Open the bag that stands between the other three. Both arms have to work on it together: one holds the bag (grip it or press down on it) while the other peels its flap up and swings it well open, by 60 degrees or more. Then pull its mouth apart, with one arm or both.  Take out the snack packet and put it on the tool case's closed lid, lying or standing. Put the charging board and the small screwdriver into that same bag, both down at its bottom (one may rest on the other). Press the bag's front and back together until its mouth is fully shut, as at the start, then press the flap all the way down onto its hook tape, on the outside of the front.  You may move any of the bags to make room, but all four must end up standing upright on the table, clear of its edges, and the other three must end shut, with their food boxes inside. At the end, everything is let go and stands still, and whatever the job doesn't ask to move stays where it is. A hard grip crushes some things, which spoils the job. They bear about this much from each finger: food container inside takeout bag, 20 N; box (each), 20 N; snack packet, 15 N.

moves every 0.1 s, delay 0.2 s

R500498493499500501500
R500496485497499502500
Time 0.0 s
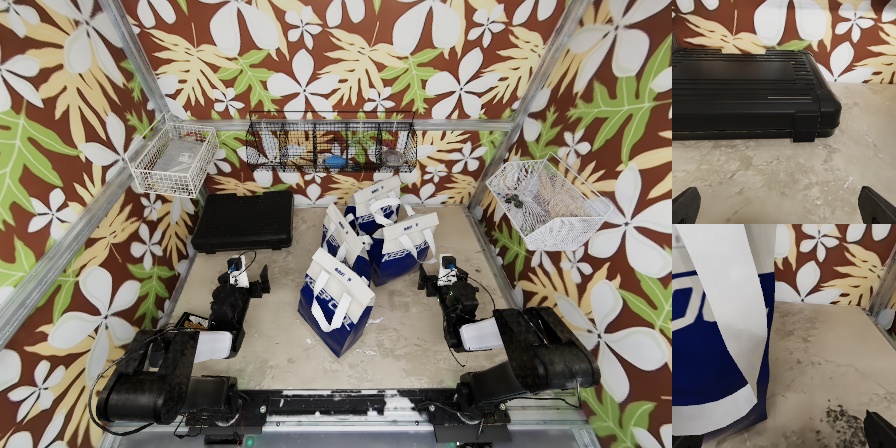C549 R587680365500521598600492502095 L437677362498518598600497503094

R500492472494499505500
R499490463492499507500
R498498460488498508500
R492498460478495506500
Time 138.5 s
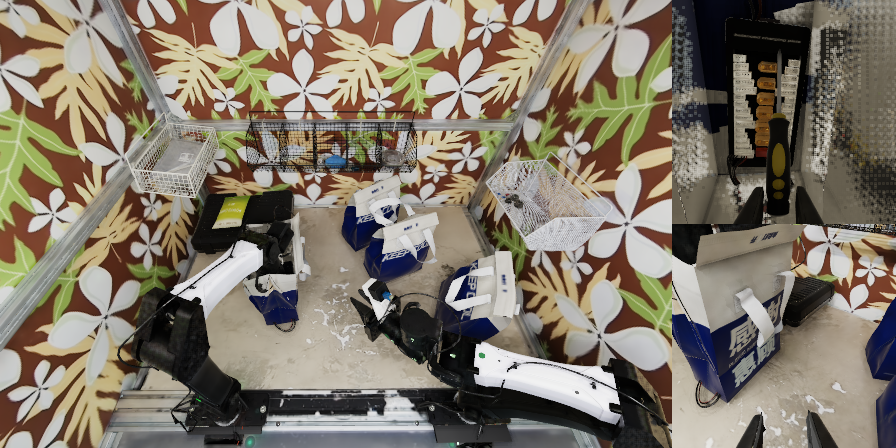C549 R517651326432523570571499570027 L463680344503599510598495519027

L499504496
L499502497
L500500498
L500500498
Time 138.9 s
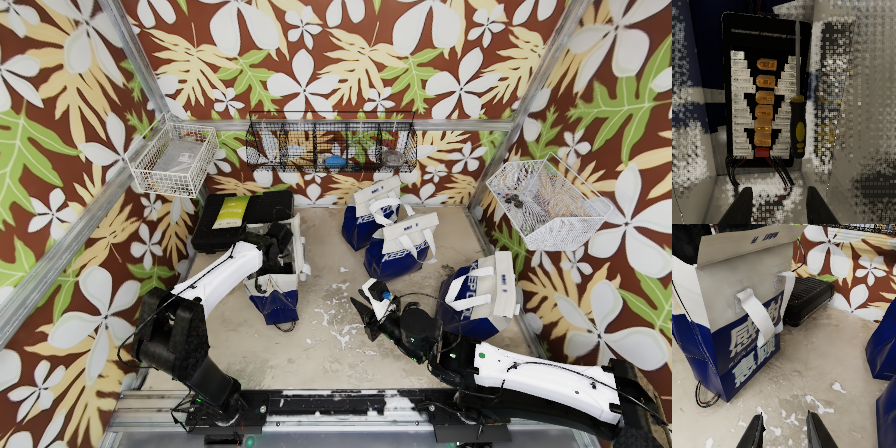C549 R517651326432523570571499570027 L463682344505600509598494518034

hold
hold
L500498500
L500498500
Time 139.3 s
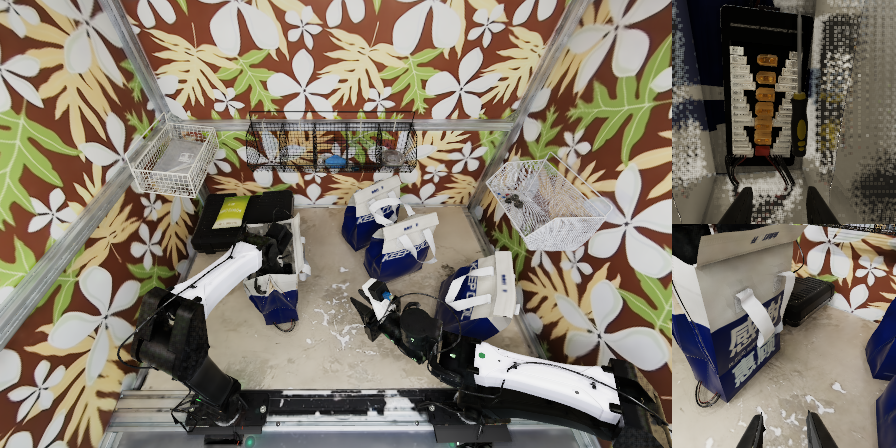C549 R517651326432523570571499570027 L463682343505600508598493518034

L500498500
L500498500
L500498500
L500498501
L500498501
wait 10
L500494501
L500489501501500501500
L498476500501500503508
L497466498500500505508
L494457497500500506511
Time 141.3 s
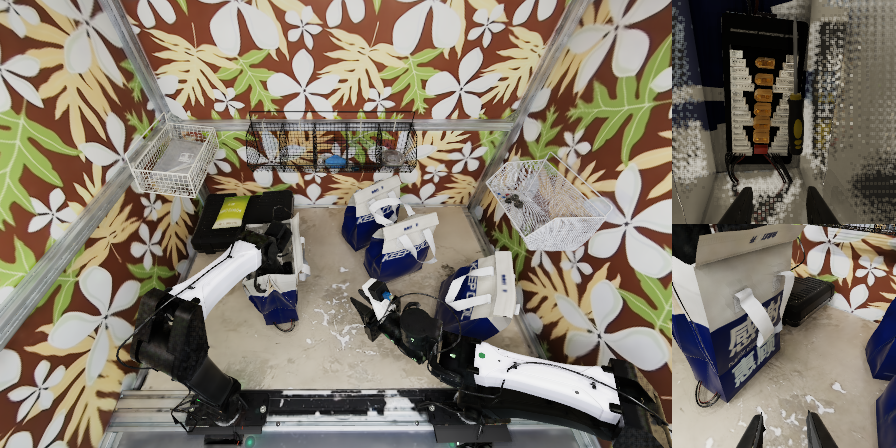C549 R517651326432523570571499570027 L463680344506599509598493518035

L491455493498500508507
L491454489500499509500
L491453485501499510500
L491453484505498510500
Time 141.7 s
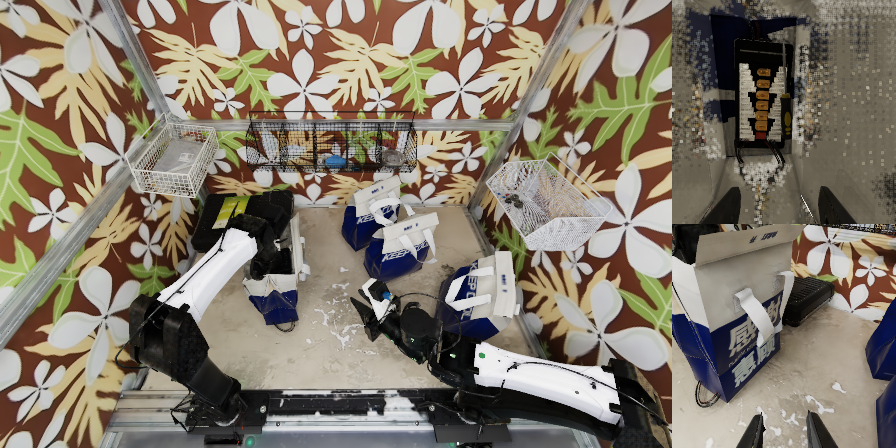C549 R517651326432523570571499570027 L464664347504599514598494518048

L491451485508498509500
L489452487514497508500
L489454490519496508500
L479463495520495506500
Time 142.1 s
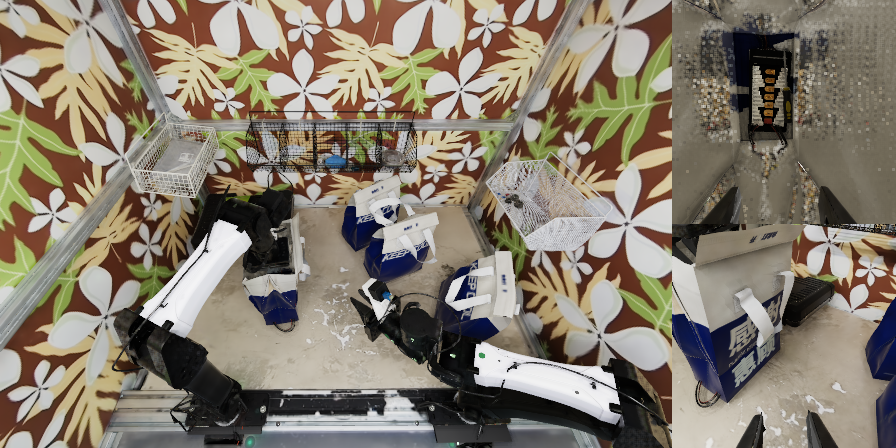C549 R517651326432523570571499570027 L464647344499597523599497516048

L469469501520495503500
L459480508516495500500
L455491513513496498500
L458498517510499497500
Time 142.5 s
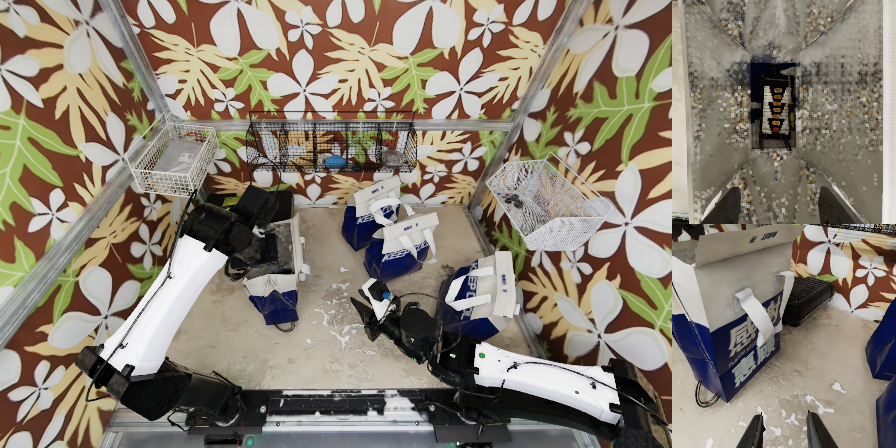C549 R517651326432523570571499570027 L458634340497591542598495517048

L464504518509503495500
L467505518510505494500
L477505517509507495500
L488516515508508497500
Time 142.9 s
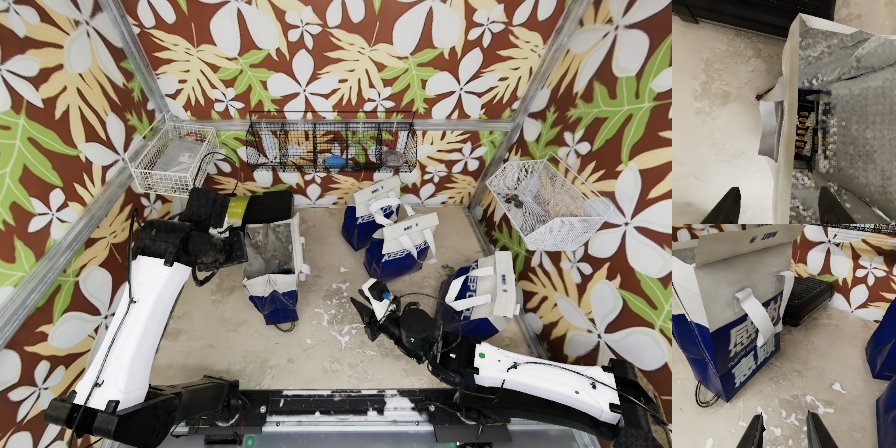C549 R517651326432523570571499570027 L441632341496586550596490525048

L495528515506508498500
L503534513504506499500
L506528515504504499500
L517514518506503499500
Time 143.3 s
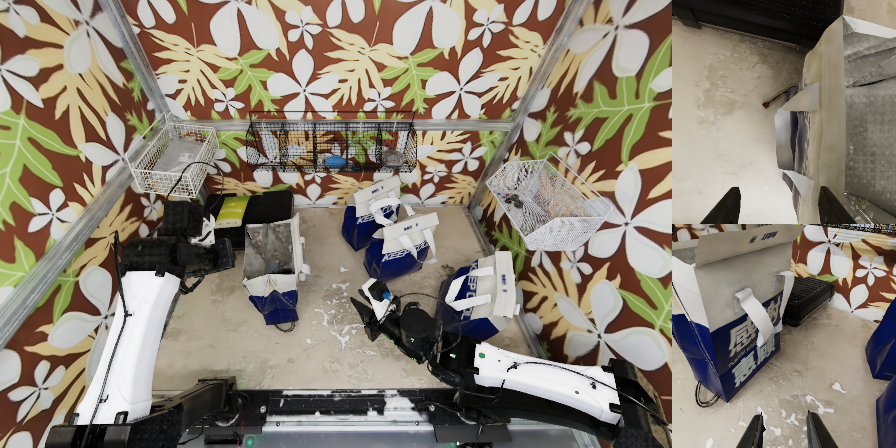C549 R517651326432523570571499570027 L434639341500585553596486523048

L525505518506502499500
L530500518505501500500
L528501516504498500500
L523502516502496500500
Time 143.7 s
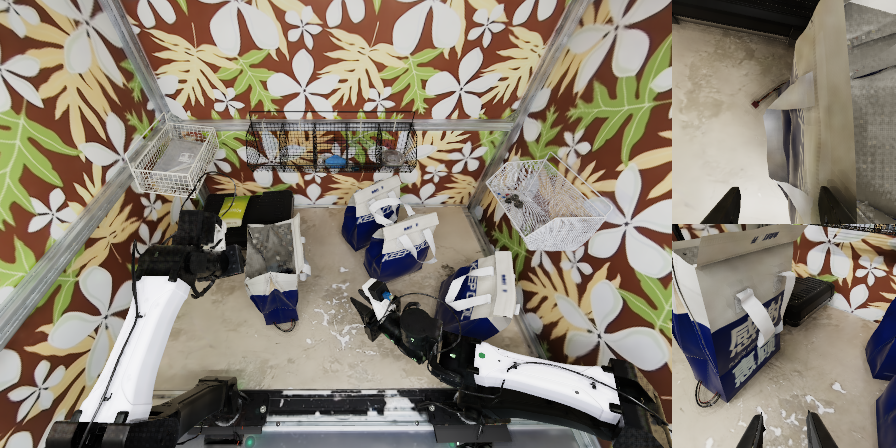C549 R517651326432523570571499570027 L440644343504584554597485517048

L520502516502495500500
L516501516502494499500
L515499515503495499500
L511498515503495499500
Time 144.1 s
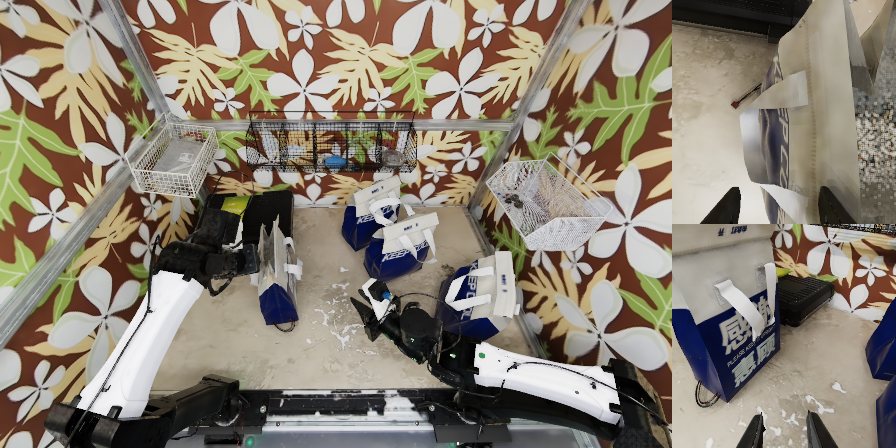C549 R517651326432523570571499570027 L448645344504584554598486515048

L509498514503496500500
L506499513503496500500
L504500512503497500500
L500499511503497500500
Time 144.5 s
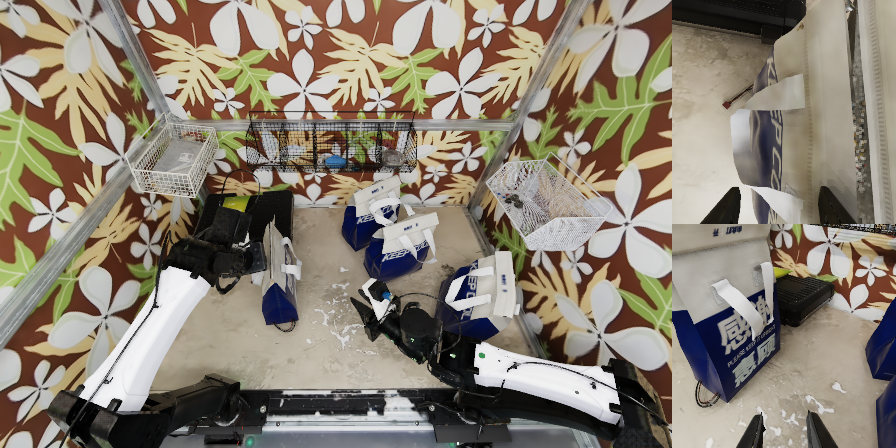C549 R517651326432523570571499570027 L452644345503584554598485517048

L497498511503497500500
L492496510503498500500
L488494508503498500500
L489483508
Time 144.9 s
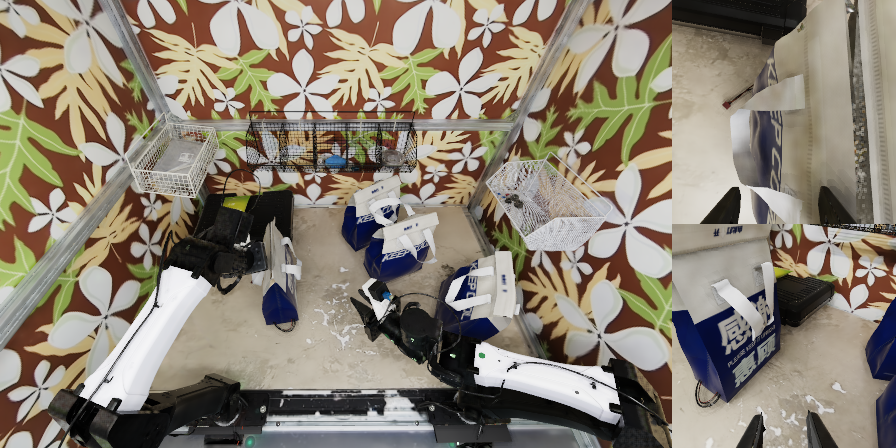C549 R517651326432523570571499570027 L452644345503584554597486518048

L494473506
L504465505502502501500
L510468504499502503500
L516482502497501506500
